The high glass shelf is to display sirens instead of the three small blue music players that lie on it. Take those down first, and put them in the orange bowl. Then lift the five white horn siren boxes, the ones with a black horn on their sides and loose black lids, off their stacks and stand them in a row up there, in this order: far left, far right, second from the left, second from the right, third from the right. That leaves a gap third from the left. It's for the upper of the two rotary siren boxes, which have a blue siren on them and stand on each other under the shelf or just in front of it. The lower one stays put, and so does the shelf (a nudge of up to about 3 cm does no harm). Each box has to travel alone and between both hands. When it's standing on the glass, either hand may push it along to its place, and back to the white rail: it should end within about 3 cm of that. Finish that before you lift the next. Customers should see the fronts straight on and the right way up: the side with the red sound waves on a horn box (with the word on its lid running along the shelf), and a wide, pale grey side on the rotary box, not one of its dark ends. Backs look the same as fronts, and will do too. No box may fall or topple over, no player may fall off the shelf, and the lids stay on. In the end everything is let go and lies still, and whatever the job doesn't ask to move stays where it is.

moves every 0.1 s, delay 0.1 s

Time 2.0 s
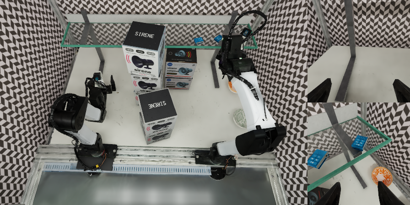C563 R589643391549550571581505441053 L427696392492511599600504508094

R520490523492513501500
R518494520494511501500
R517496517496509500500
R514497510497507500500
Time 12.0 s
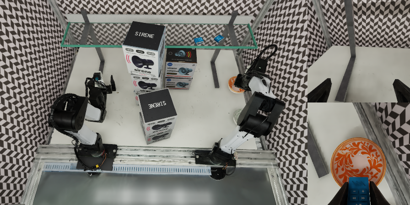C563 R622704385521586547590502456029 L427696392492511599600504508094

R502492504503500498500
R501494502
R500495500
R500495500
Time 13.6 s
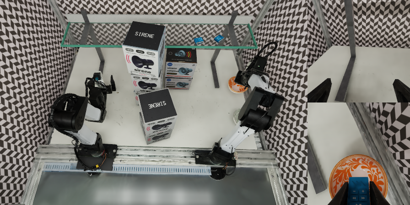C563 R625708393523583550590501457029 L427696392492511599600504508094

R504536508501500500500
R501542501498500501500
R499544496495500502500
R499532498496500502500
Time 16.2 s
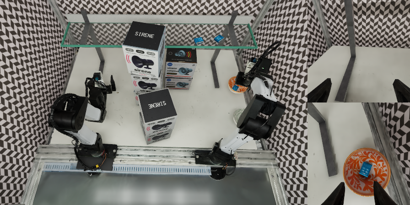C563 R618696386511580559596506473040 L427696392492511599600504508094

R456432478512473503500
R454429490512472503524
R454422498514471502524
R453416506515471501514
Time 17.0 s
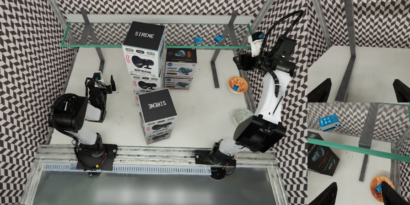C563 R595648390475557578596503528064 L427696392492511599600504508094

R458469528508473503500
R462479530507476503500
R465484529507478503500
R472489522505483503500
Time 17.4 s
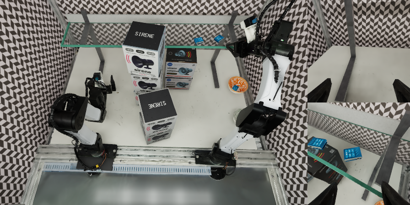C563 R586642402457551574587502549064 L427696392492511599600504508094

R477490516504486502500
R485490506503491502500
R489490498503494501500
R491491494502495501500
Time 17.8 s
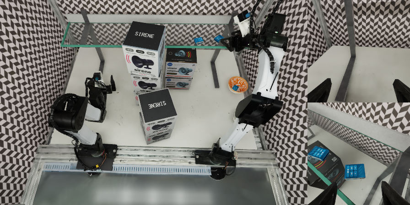C563 R582642408450549571582501557064 L427696392492511599600504508094

R492491493502496501500
R493491493501496501500
R493491494501497502500
R494491494501497501500
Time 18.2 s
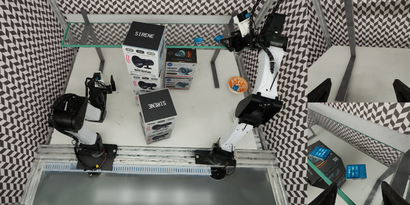C563 R581641408449549571581501558064 L427696392492511599600504508094

R495494496
R497495497
R499497498
hold
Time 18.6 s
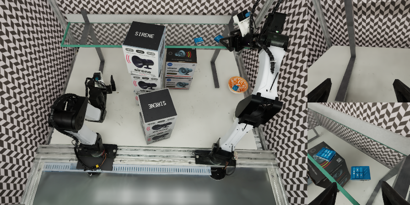C563 R580640407447548570580502560064 L427696392492511599600504508094

hold
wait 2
R499501507502501500500
R497504514503502499500
R492513520503501500500
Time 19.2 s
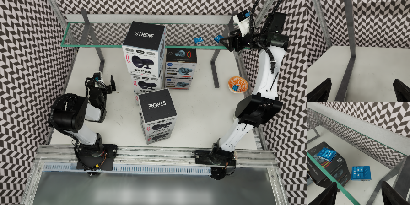C563 R579640407447547570580501560064 L427696392492511599600504508094

R488524524500501500500
R490528522498501500500
R494525520
R500522516498503500500
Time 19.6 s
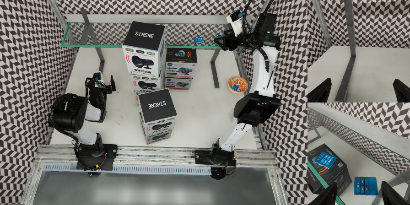C563 R574643411444546569578500563064 L427696392492511599600504508094

R504519513497503500500
R506515511498503500500
R505514510498503499500
R505512509498503499500
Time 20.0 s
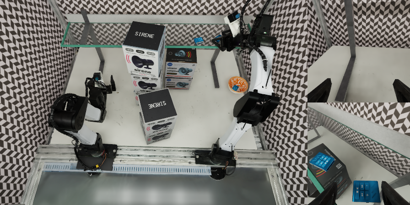C563 R573645413444546569578501563064 L427696392492511599600504508094

R505512508498503499500
R504511507498503500472
R503508505498502500472
R501505503499501500484
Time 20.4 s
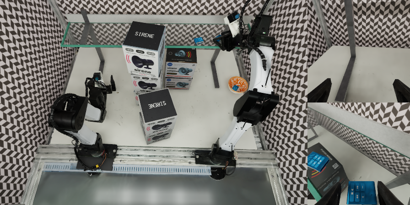C563 R575647414446547570579501561040 L427696392492511599600504508094

R500503501
R500503500
R500503500
R500503500499500500506
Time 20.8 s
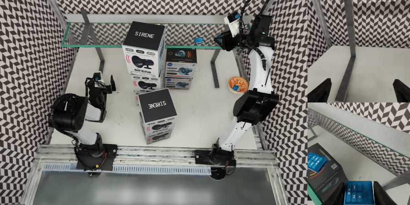C563 R575647415446547570579501561040 L427696392492511599600504508094

R500503500
R500503500
R500503500
R500503500
R500503500
R500503500
R500503500
R500503500
R500503500
R500503500
R500503500
R500502499
R500502499
R500503499
R500502499
R500497494497500500500
R500492489495501501500
R504485485494504501500
R507478480494506502500
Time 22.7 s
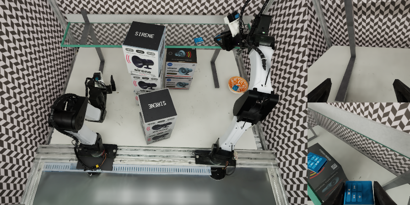C563 R575647414446548569580502560040 L427696392492511599600504508094

R518476470493512502500
R526474462492518503500
R537471451491524503500
R544469443491529504500
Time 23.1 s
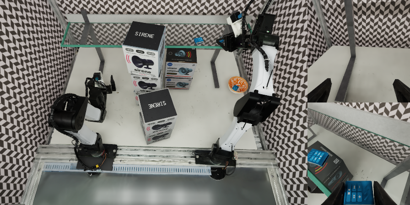C563 R580647407454556569587510549040 L427696392492511599600504508094

R543474445491530504500
R540479449492529503500
R539492456491530503500
R541503460489531504500
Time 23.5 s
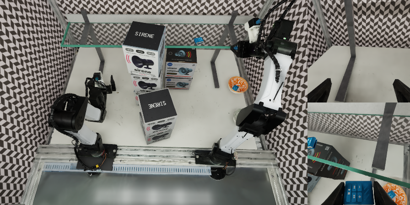C563 R594646393474565571597518519040 L427696392492511599600504508094

R544514464488532504500
R546519468488532503500
R545527470489530501500
R543532471491529500500
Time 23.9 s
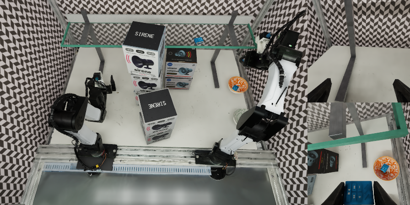C563 R608661383491579561596524484040 L427696392492511599600504508094

R538534476494525497500
R534532484498522493500
R530525500503516489500
R528520513506513486500
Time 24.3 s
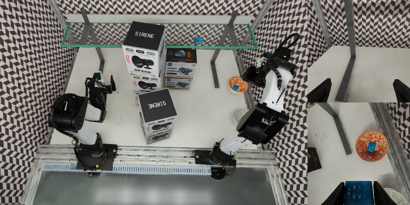C563 R615681374500589546590520461040 L427696392492511599600504508094

R524517529510508483500
R521520540511505482500
R514522542510501484500
R513519539510500485500
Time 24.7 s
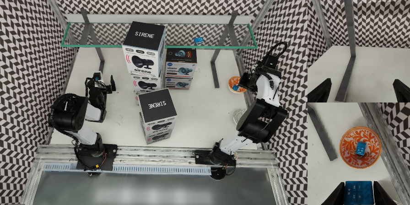C563 R618699378513590541589508456040 L427696392492511599600504508094

R512507531511500488500
R511497526512500490500
R510487522512501492500
R509481519511501494500
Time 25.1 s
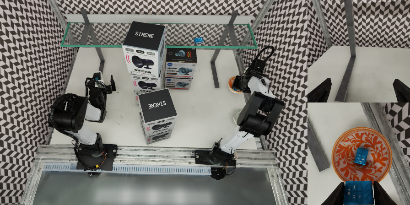C563 R619708382518589542590502457040 L427696392492511599600504508094

R508479516510501495500
R507479514509501496500
R506480513508500497500
R505480512508500498500
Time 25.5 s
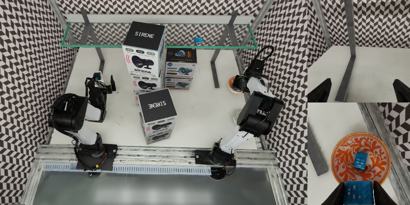C563 R620707384521587544590501457040 L427696392492511599600504508094

R505481511507500498500
R504482509506500498500
R503484508505500498500
R503486506504500499500
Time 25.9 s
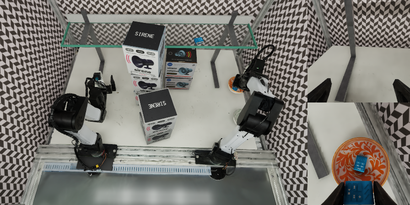C563 R621705386522586547590501457040 L427696392492511599600504508094

R501490503503500499500
R500493500
R499496499
hold
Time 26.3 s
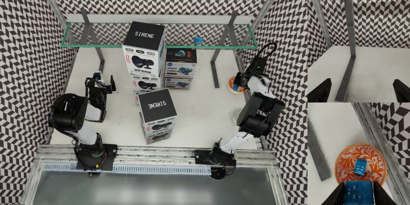C563 R621702387523584549590501457040 L427696392492511599600504508094

R500502499
R500503499
R500503499
R500503499
R500503499
R500503499
R499503499
R500503499
R499503499
R500503499
R499503499
R503505505
R505508512501500500500
R509514520
R512517527
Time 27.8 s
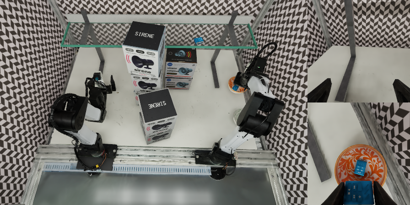C563 R622704387523584549590501457040 L427696392492511599600504508094

R512515527
R511512525504500499500
R506516516503500499500
R504523510
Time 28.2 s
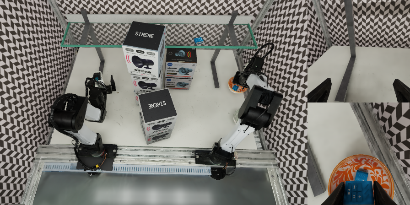C563 R624710394523584549590501457040 L427696392492511599600504508094

R501527505500500500500
R499531499
R499523499
R500514499
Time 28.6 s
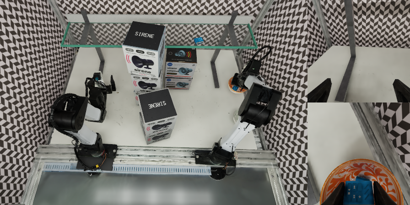C563 R625717394523584550590501457040 L427696392492511599600504508094

R501508501499500501514
R500507500499500501512
R499508499498500501508
R499508500
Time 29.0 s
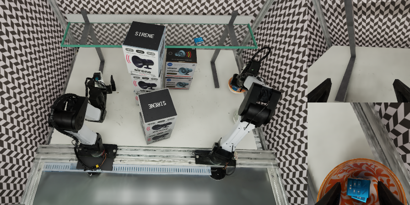C563 R625717395523583550590501457052 L427696392492511599600504508094

R499507500
R500505500
hold
hold
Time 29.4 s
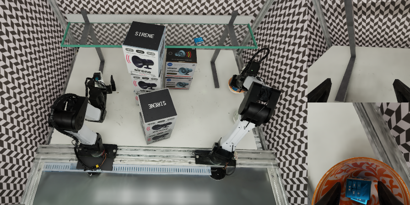C563 R625719394523584549590501457052 L427696392492511599600504508094

hold
hold
hold
hold
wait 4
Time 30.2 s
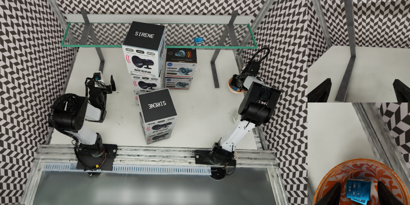C563 R625718395523584549590501457052 L427696392492511599600504508094

hold
R498495495498500501500
R496490491496500502500
R497476494498500501500
R498462499501499500500
R494456498504497500500
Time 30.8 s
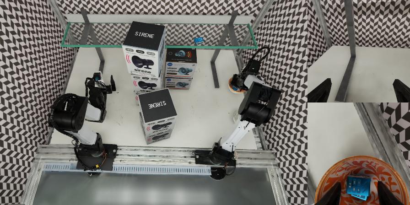C563 R625716394521586546590501456052 L427696392492511599600504508094

R489454494505494500500
R476456482506490501500
R466458474506487502500
R456456464507484502500
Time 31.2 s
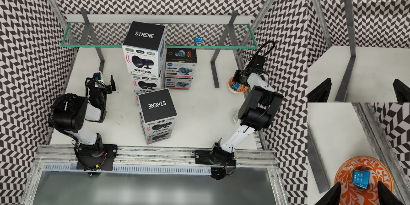C563 R621703392519583553592503461052 L427696392492511599600504508094

R449454460507481502500
R445452465508480501500
R444451471508479501500
R443451481507478501512
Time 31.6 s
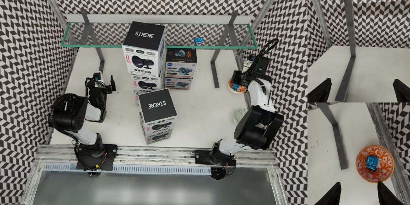C563 R607685383511576564597506477052 L427696392492511599600504508094

R443451488506478501512
R444445497507478500507
R445438503509478500500
R445436506511478500500
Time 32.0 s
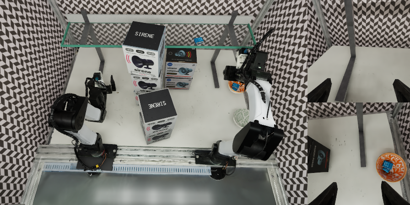C563 R590669384496571570600507498064 L427696392492511599600504508094

R445437508511478500500
R445445513510478500500
R445452518508478499500
R448466523506479499500
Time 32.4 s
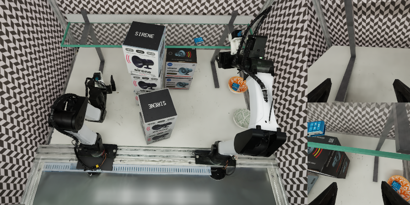C563 R574647390481561577598504520064 L427696392492511599600504508094

R450474525506480500500
R458485524505482500500
R463490523504484500500
R471493518503487500500
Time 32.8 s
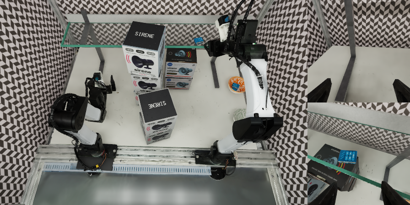C563 R560641400468557576593503537064 L427696392492511599600504508094

R476493514503490500500
R485495505503493500500
R490495500502495500500
R494496497502496500500
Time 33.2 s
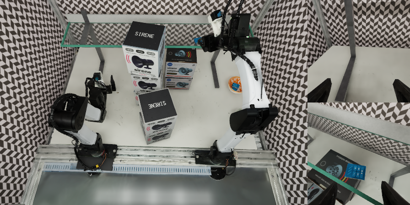C563 R556641404464556574591502542064 L427696392492511599600504508094

R495496497502497500500
R495496498502497500500
R495496498502497500500
R495496498502497500500
R496497498
R498497499
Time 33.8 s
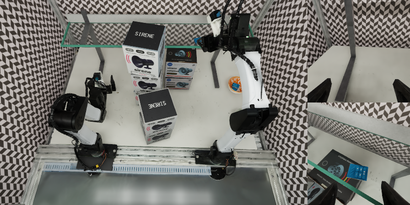C563 R555640404462556574589502545064 L427696392492511599600504508094

R499497499
R500497499
R501497499
R501498499
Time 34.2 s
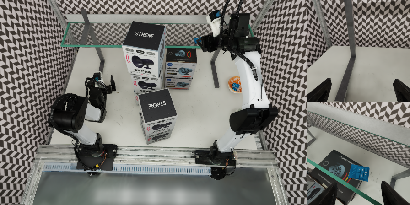C563 R554640404461555574589502545064 L427696392492511599600504508094

R501499499
hold
R501498499
R501498499
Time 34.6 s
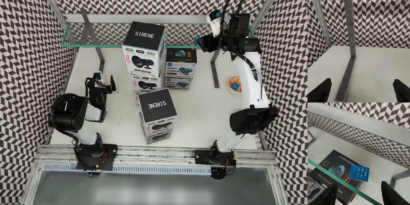C563 R554640404461555574589502545064 L427696392492511599600504508094

hold
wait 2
R502502508501507501500
R504503517503514501500
R499513521502517501500
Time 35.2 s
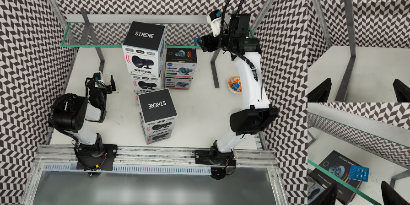C563 R554640405463554576590501543064 L427696392492511599600504508094

R493521523500518501500
R493522520499515500500
R494520518499513500500
R500515515499510500500
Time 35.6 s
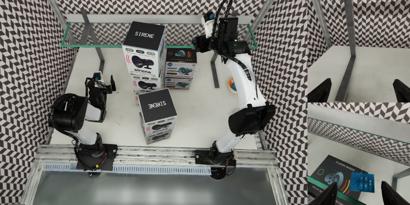C563 R550644408471554579594502533064 L427696392492511599600504508094

R503515513498508500500
R504514511498506500500
R503514510498504499500
R502515509497503499500
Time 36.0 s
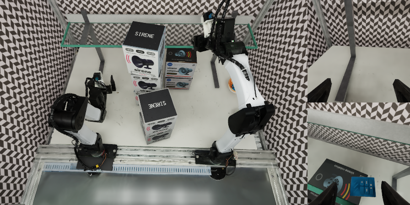C563 R550645409474553581595502530064 L427696392492511599600504508094

R502514509497503499500
R501513508497503500472
R501508505498502500472
R500502502500501500484
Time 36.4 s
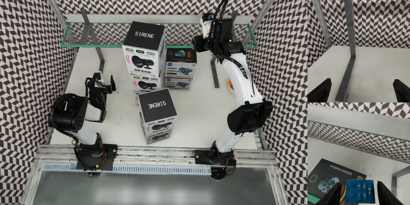C563 R551648411476555580596502527041 L427696392492511599600504508094

hold
hold
hold
R500500499500500500506
